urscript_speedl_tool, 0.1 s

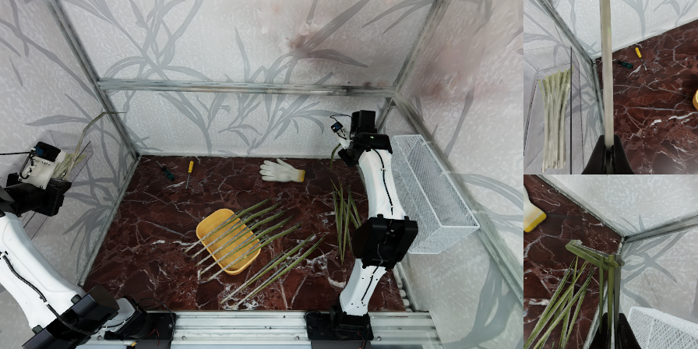R 348 599 603, 29 75 60, 76 -56 32, 5. L -474 482 355, -1 62 78, 94 28 -21, 6. Camera 895, 2 77 64, 100 -3 0

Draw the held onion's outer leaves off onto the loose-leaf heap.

speedl(in_tool([-0.276, -0.131, 0.069, 0.01, -0.67, -0.09]), a=5) # right
rq_move(243) # right
speedl(in_tool([-0.068, -0.189, -0.007, 0.47, -0.42, -0.11]), a=5) # left
rq_move(245) # left
